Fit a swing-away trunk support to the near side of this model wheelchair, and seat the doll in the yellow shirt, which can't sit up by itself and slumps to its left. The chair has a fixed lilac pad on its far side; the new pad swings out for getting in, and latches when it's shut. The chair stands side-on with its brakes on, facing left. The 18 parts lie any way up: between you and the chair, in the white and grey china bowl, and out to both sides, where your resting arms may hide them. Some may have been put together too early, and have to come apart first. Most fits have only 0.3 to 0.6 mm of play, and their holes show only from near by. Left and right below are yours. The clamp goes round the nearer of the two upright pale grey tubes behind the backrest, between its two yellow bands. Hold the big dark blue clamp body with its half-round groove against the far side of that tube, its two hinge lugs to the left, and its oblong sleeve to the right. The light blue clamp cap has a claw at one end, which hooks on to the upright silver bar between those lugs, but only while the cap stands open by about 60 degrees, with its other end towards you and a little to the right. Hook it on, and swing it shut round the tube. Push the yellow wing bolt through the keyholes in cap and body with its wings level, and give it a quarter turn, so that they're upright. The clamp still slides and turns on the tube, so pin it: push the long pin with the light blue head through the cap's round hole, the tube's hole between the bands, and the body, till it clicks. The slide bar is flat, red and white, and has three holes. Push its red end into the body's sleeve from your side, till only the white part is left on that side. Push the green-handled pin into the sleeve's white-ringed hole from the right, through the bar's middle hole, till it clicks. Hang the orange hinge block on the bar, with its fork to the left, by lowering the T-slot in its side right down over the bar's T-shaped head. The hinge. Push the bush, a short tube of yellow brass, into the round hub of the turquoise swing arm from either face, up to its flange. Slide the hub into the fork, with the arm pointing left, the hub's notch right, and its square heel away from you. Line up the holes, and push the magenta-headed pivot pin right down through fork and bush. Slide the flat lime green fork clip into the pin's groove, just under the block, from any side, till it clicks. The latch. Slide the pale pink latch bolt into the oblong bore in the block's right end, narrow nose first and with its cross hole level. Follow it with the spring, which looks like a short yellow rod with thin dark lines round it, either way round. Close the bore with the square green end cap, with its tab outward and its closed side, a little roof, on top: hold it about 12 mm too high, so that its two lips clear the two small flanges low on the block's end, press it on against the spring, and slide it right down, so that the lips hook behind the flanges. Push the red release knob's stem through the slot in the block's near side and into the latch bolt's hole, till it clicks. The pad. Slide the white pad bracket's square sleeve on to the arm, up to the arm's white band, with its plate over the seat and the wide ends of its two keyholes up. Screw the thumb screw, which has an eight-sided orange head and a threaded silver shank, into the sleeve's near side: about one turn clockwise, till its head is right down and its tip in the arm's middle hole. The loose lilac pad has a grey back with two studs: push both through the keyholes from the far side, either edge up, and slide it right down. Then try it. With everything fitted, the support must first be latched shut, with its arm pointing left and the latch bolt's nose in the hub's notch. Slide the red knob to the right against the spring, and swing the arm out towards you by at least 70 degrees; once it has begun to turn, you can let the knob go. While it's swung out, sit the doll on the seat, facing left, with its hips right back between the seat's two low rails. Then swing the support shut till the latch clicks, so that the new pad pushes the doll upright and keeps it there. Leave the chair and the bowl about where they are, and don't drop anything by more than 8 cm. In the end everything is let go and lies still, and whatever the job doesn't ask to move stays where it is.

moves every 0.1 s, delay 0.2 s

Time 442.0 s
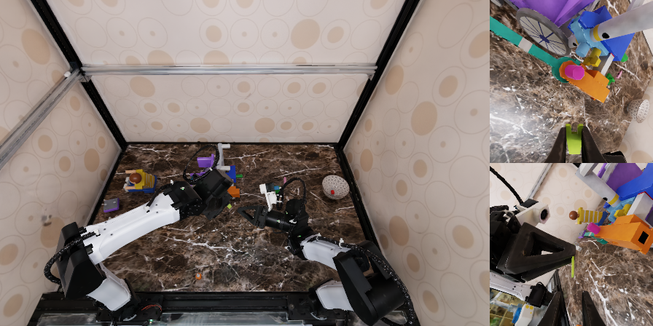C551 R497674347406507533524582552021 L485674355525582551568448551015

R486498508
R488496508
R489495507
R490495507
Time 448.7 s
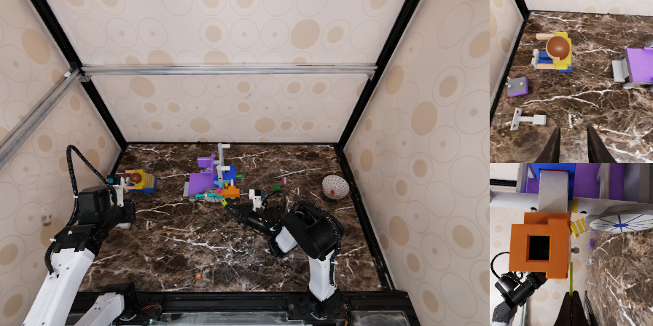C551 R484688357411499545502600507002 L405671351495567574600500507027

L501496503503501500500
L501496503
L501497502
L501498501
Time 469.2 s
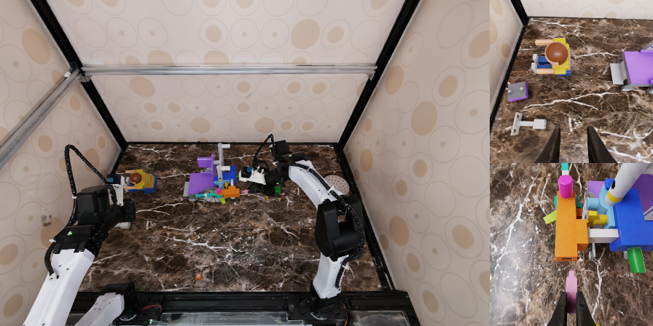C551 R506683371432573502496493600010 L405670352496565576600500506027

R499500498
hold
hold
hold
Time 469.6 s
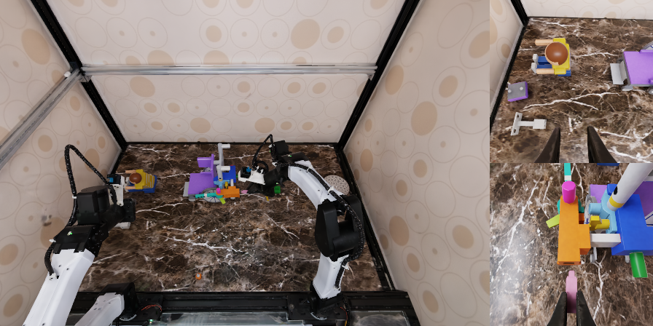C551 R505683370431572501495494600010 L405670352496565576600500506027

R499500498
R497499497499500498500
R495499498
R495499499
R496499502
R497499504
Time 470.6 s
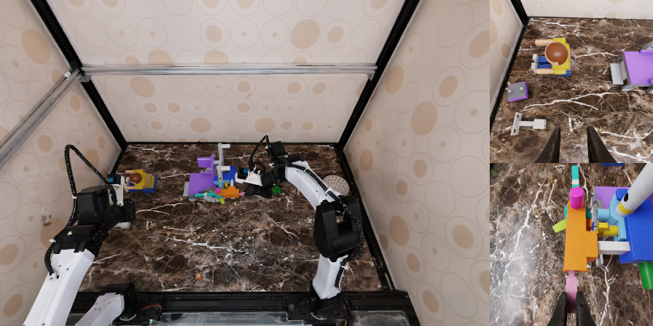C551 R503683368432573499495498600010 L405670352496565576600500506027

R497500504
R497500504
R497500504
R498500503
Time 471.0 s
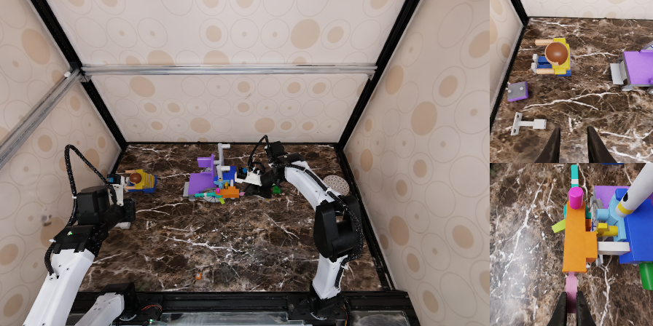C551 R502683368432573499496497600010 L405670352496565576600500506027

R500500503
R501500503
R501500503
R501500502
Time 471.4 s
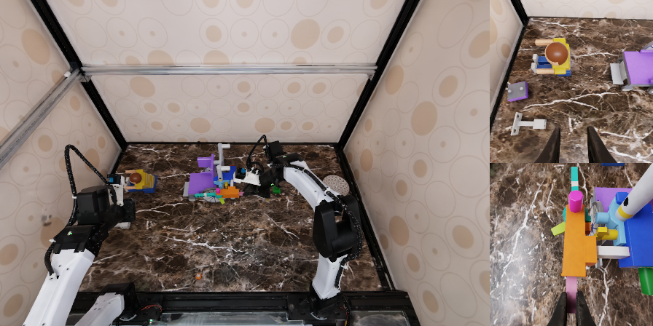C551 R501682368432573499495496600010 L405670352496565576600500506027

R501500502
hold
hold
hold
hold
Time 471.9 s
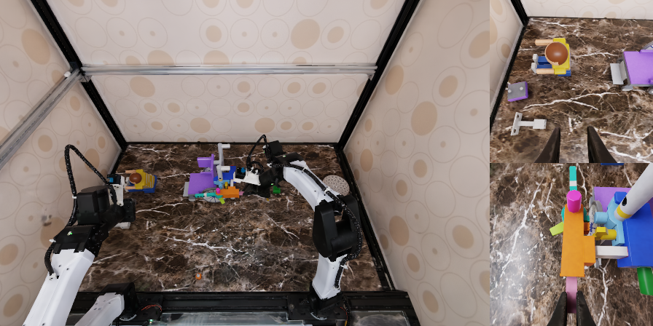C551 R501683369432574500495496600010 L405670352496565576600500506027

R499500500500502501500
R498500499499504502500
R498500499499504501500
R497500498
R497499498
R496499498
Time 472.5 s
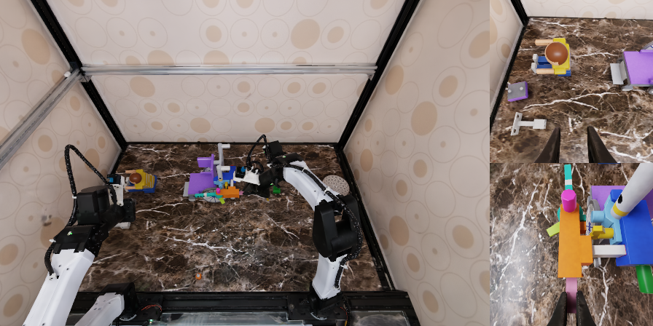C551 R501683369432574500498498600010 L405670352496565576600500506027

R496499498
R495499498503499501500
R496499498503499501500
R496499498503499501500
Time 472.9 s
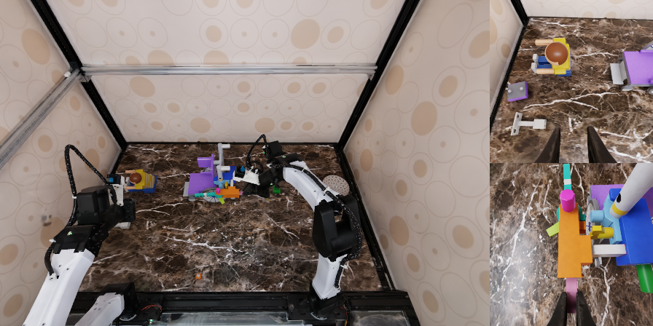C551 R501683369432574500500499600010 L405670352496565576600500506027

R496499498503499501500
R496499498503499501500
R496498499503499501500
R496498499
R497498499
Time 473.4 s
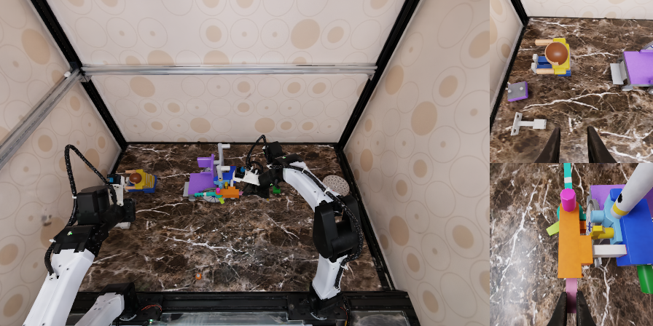C551 R501683369432574501500498600010 L405670352496565576600500506027

hold
R504500499
R506500499
R505500499
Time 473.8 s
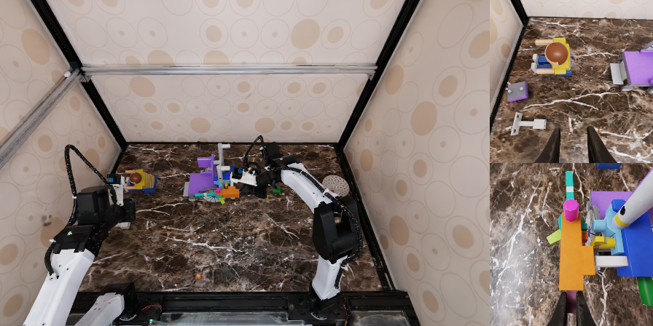C551 R499683369431573502498495600010 L405670352496565576600500506027

R504500498
R504500498
R504500498
R503500497
R501500497
R500499498
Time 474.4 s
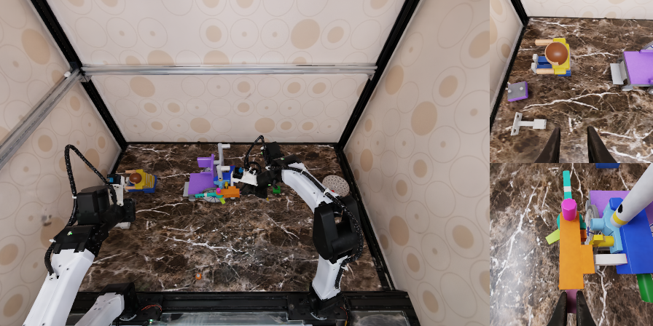C551 R499683369431573502498495600010 L405670352496565576600500506027

R500499498
hold
hold
hold
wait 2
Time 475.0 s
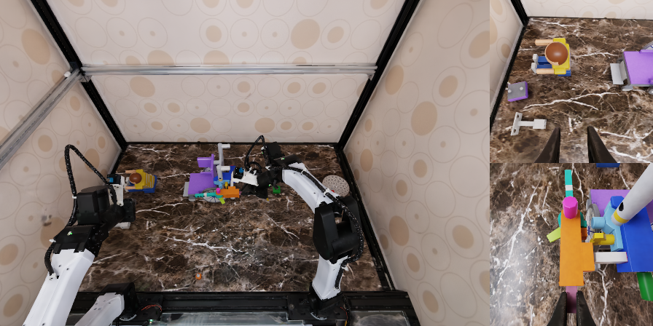C551 R499683369432573502498496600010 L405670352496565576600500506027

hold
R499500500500499501500
R498500501
R498500501
R498500501
R498500501
R498501501
R498500501
R498501501
R498500501
R498500502
R498500502
R499501502
R499501502
R499501501
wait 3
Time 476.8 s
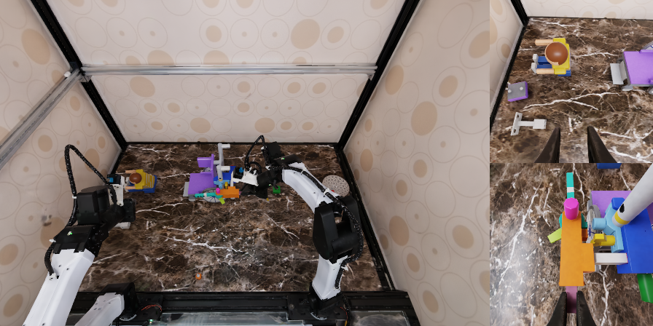C551 R499683368431572501498496600010 L405670352496565576600500506027

R499501500
R498500499500501500500
R497500499
R497499499500501501500
R496499499
R495499498
R496499498
R496499498
R498500499
R500501500500501500500
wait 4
R500501499500501500514
R500501499500501500508
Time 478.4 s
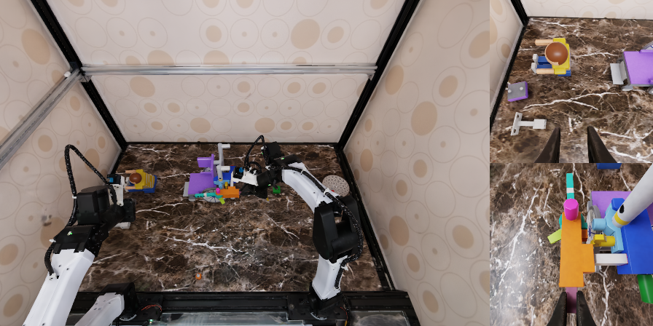C551 R499682368431572501498497600010 L405670352496565576600500506027

hold
hold
hold
hold
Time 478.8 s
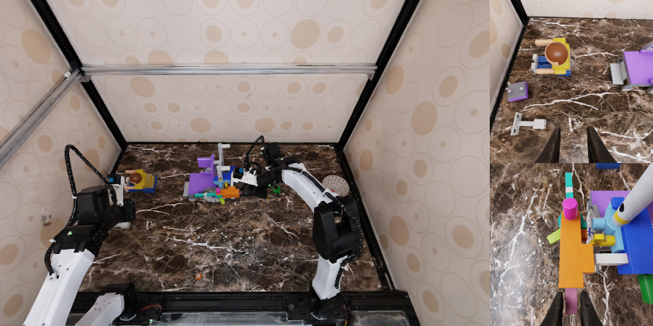C551 R499683368431572501499497600018 L405670352496565576600500506027

R500498499
R500498499
R500498500
R500498500
R500497500
R500498500
R501498500
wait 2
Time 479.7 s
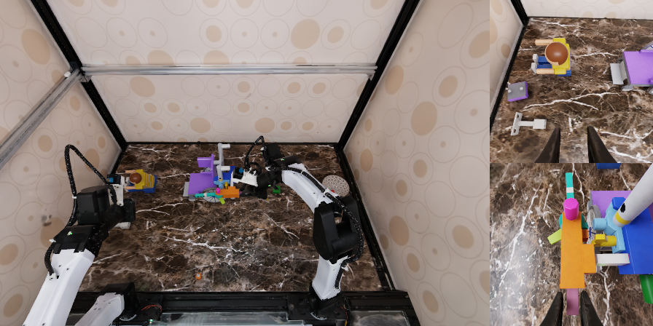C551 R499683368431572501499497600018 L405670352496565576600500506027

R507494500
R514487500
R513488500
R510489502
R505492502
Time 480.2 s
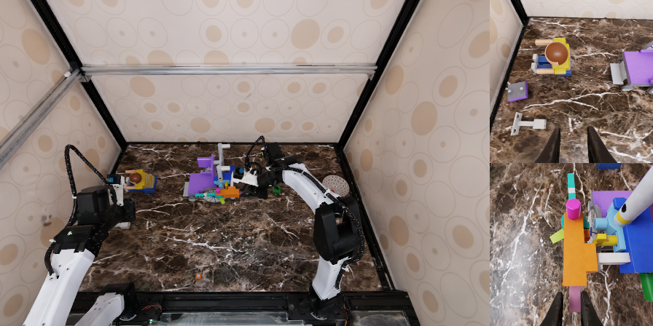C551 R500682367431572501499498600018 L405670352496565576600500506027

R502494502
R502494502
R502494503
R502496502
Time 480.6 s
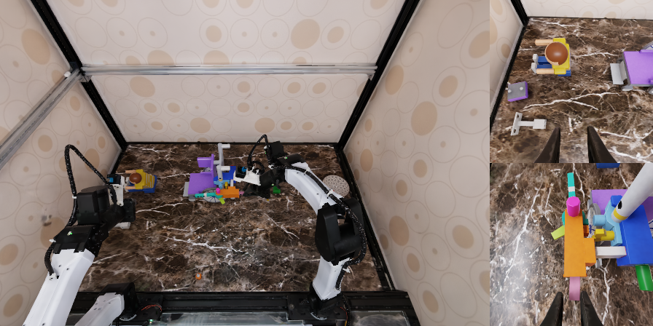C551 R501681367431573501499498600018 L405670352496565576600500506027

R501498502
hold
hold
hold
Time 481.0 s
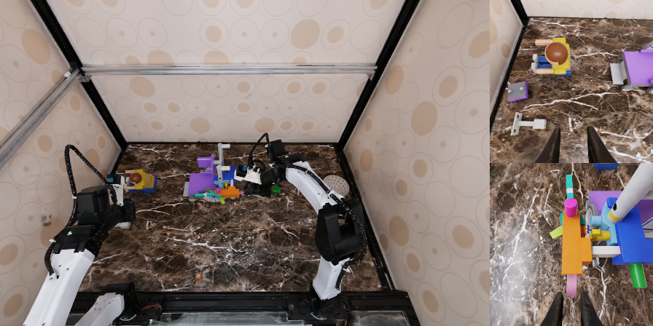C551 R502679368431572502499496600018 L405670352496565576600500506027

R499500500499500501495
R500501500499500501495
R500501500499500501492
R500501500500500500493
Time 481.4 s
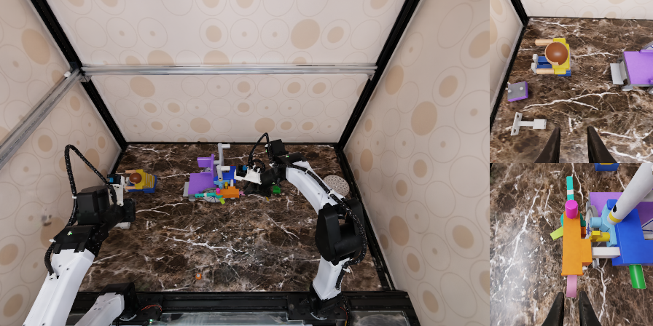C551 R502679368430572502499496600014 L405670352496565576600500506027

R500502500500500500495
R500502500500500500495
R500502499
R500502499
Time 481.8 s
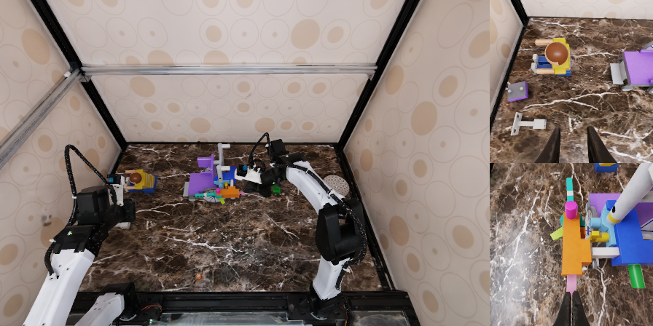C551 R502679368430572502499496600000 L405670352496565576600500506027

R500502499
R500502499
R500502499499500499505
R500502499
R500502499
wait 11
R504506501
R507511502
R510515501
R512520500
R506516500
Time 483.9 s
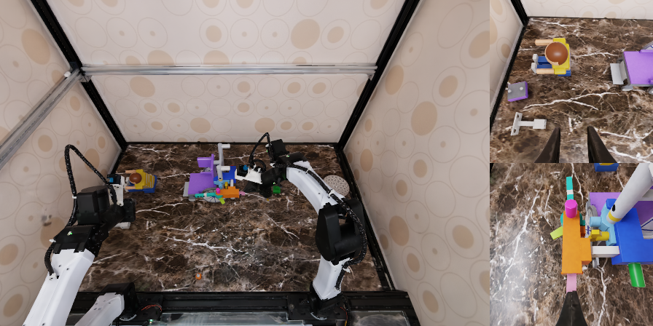C551 R503680368431572502499497600000 L405670352496565576600500506027

R500510500
R497505500
R498504500
R496505499
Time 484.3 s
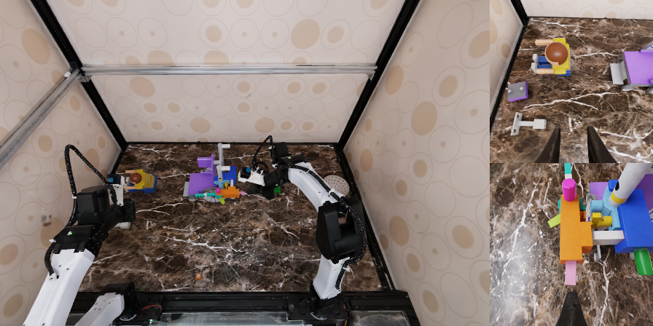C551 R505683369431572501500498600000 L405670352496565576600500506027

R495505499
R493504498
R492504498
R490504497
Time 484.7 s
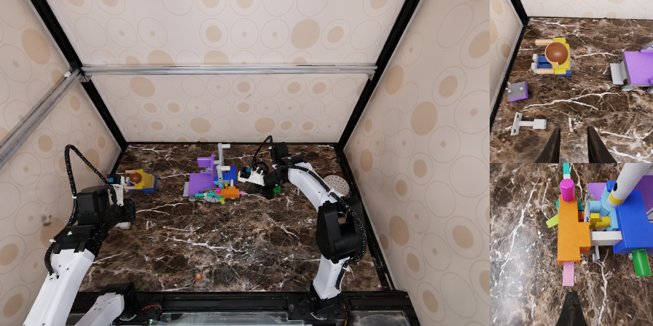C551 R505683369431572502500496600000 L405670352496565576600500506027

R489504496499499500500
R490504497
R490504497
R489503497
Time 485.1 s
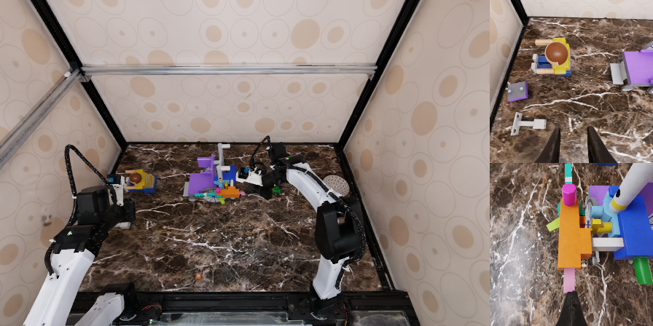C551 R503683369431572502499496600000 L405670352496565576600500506027

R487503497
R486502497
R485502497
R483502497
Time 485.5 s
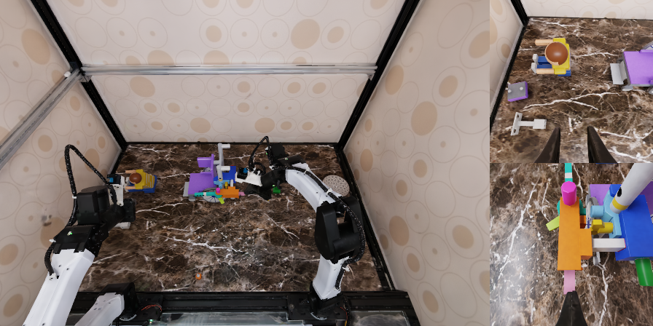C551 R503684369432573502500497600000 L405670352496565576600500506027

R481502497
R481501497500497502500
R480500497501497503500
R483501497501497503500
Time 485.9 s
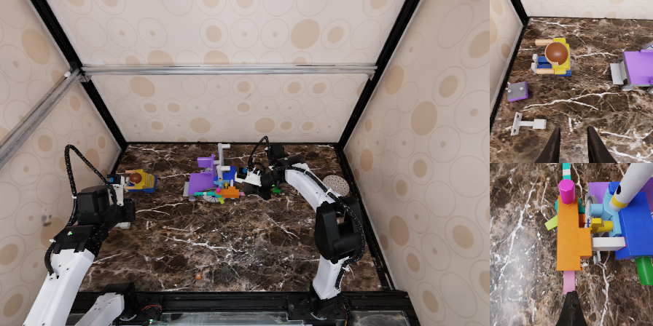C551 R503684369432573502501498600000 L405670352496565576600500506027

R485501498501497503500
R485501498501497503500
R485501497501497503500
R485501497501497503500
R485501497501496503500
R485501497501497503500
R485501497501497503500
R485501497501497503500
R485501497501497503500
R490501498500498502500
R494500499
R497500499500499501500
R499500500500500500500
R500500500
R502500500
R505500499
R508500499
R506500498
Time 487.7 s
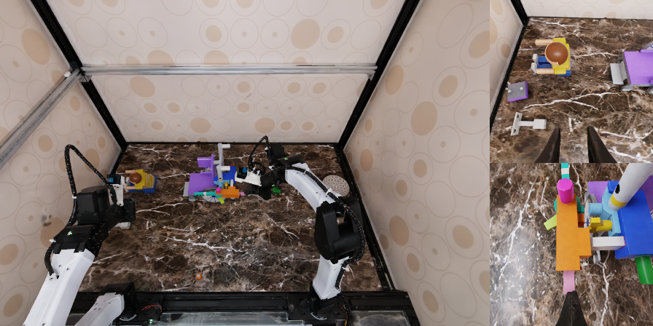C551 R503684369432574503501498600000 L405670352496565576600500506027

R504500498
R501500497
R501500497
R501499497
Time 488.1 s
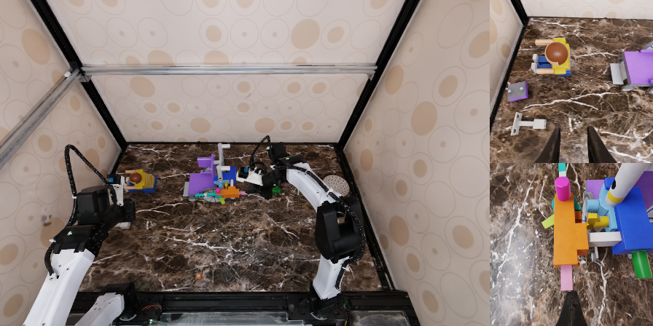C551 R504684370433574503502497600000 L405670352496565576600500506027

R501500497
R501499497
R500499498
R500499498
R500499498
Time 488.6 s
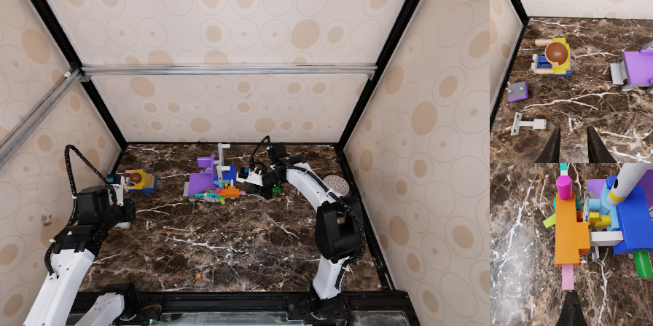C551 R504684369433574503501497600000 L405670352496565576600500506027

hold
hold
hold
hold
hold
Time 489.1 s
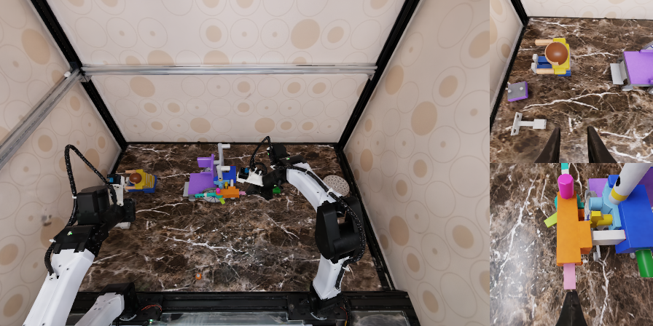C551 R504684369433574502501498600000 L405670352496565576600500506027

hold
hold
hold
hold
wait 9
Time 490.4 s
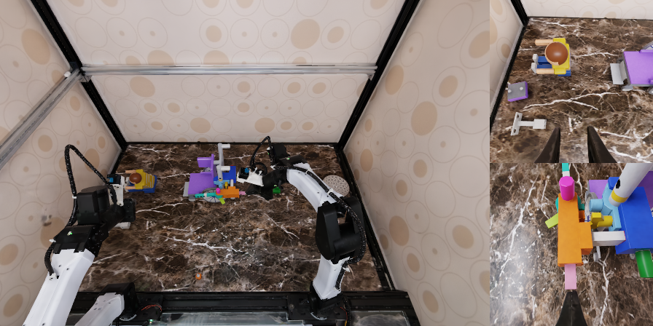C551 R504684369432574502501498600000 L405670352496565576600500506027

R502501500499499507500
R505502500499499513500
R505501500499499513500
R500498503502499515500
R494494504504498517500
R493495503503497520500
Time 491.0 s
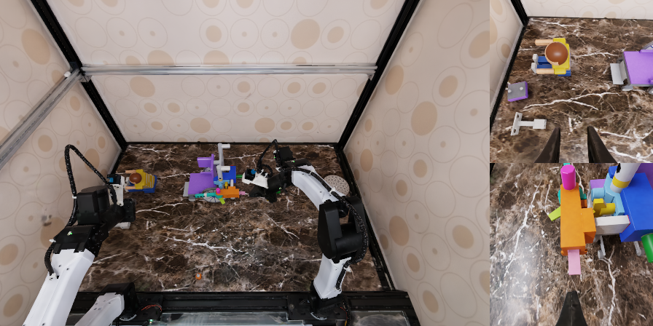C551 R508686368426568500503502600000 L405670352496565576600500506027

R494494504503497521500
R495494506503498521500
R494496505503498521500
R492497504503498516500
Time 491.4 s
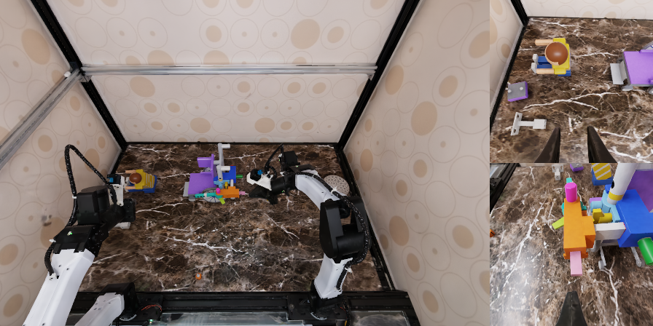C551 R507686367415552500501502600000 L405670352496565576600500506027

R492498505502499510500
R492498506501499506500
R494500505500500503500
R495502503
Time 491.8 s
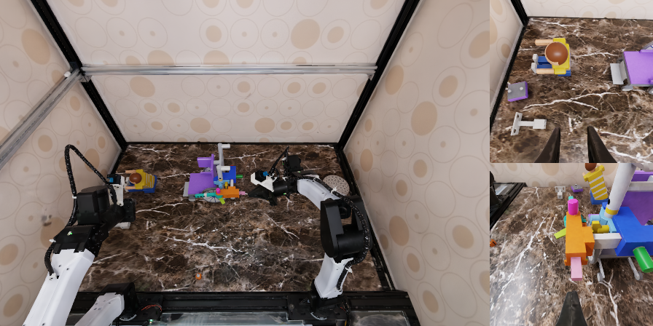C551 R506684368409542500500498600000 L405670352496565576600500506027

R496504503
R497504502
R497504501
R497504501
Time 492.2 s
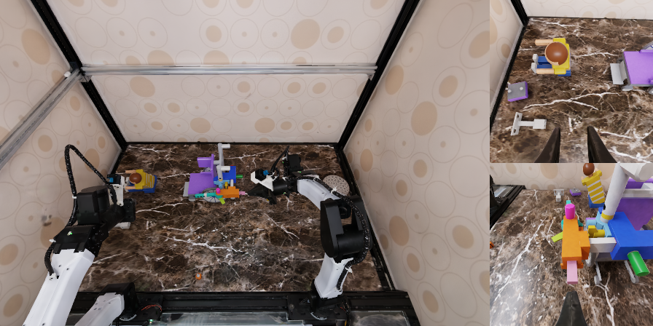C551 R506684368409541501500498600000 L405670352496565576600500506027

R497505501
R497505500
R498505500
R499505500
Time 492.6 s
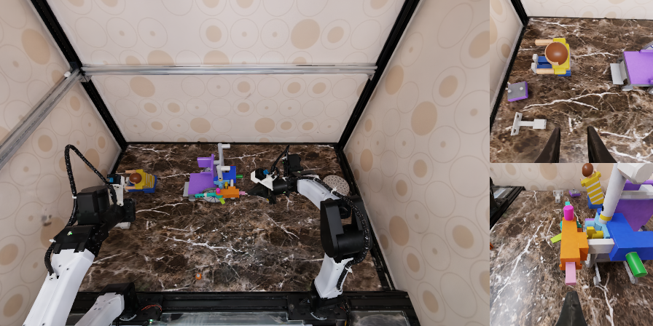C551 R505684369408540501501498600000 L405670352496565576600500506027

R500503500
hold
hold
hold
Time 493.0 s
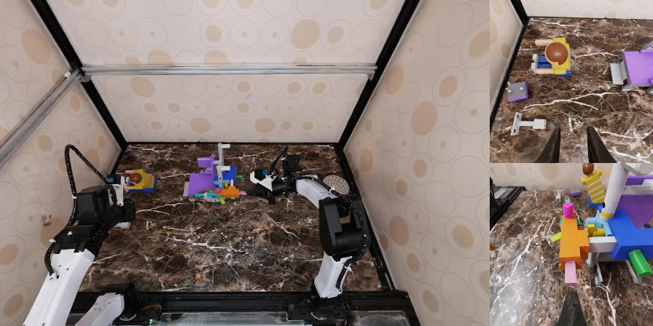C551 R505685369408540500500499600000 L405670352496565576600500506027

R498500500
R497500500500499500500
R496500500
R496500500
R497498501
R497497502
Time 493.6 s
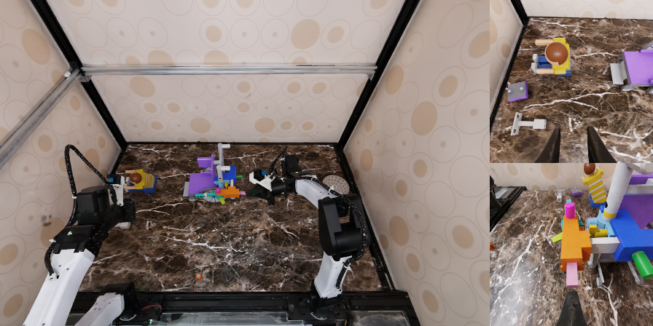C551 R504686368408540499499500600000 L405670352496565576600500506027

R496497502
R496497502
R496497503
R496497503
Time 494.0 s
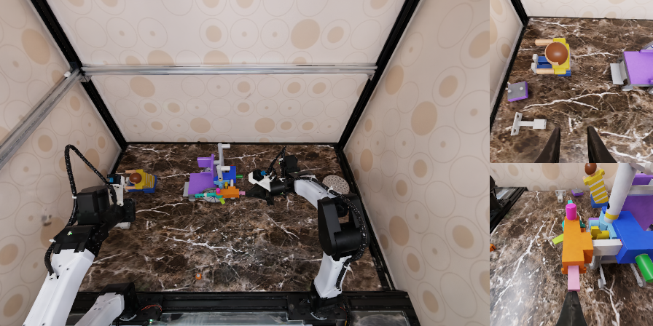C551 R503685368408540499499501600000 L405670352496565576600500506027

R495498502
R495498502
R495498503
R497499503
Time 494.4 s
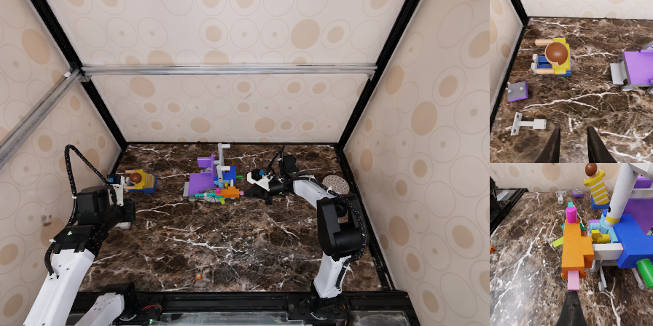C551 R501685368408540498499501600000 L405670352496565576600500506027

R498499503
R499500503
R500500502
R500500502
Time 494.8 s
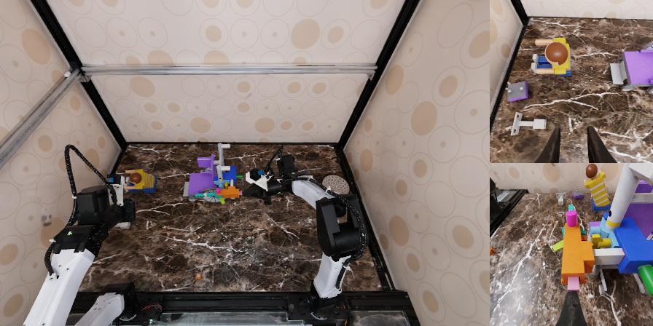C551 R501685368408539498498501600000 L405670352496565576600500506027

R501501502
R501501502
R501501502
hold
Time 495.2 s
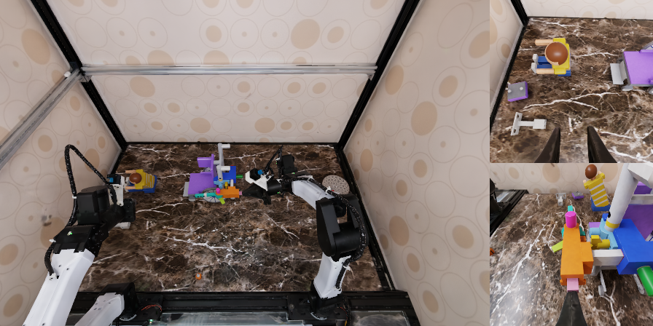C551 R500684368408539499499500600000 L405670352496565576600500506027

hold
hold
hold
hold
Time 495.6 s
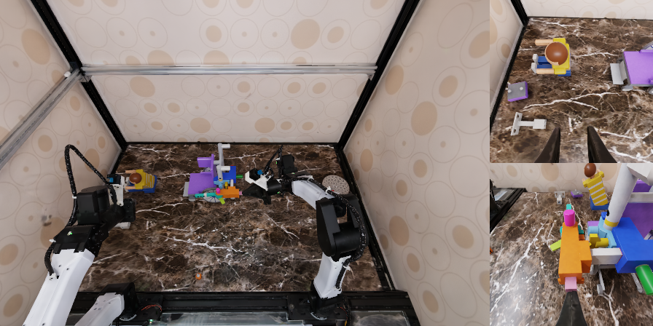C551 R501685369408540499499500600000 L405670352496565576600500506027

hold
R498499499
R497499499
R496499499
R495498500
R495498500
